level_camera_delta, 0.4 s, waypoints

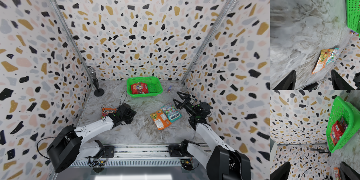R 335 545 392, -52 4 86, 2 100 -4, 85. L 4 693 298, 55 73 40, 45 -67 59, 62. Camera 791, 1 77 64, 100 -2 0

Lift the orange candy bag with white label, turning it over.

R500500500500500500499 L616504481530525477491
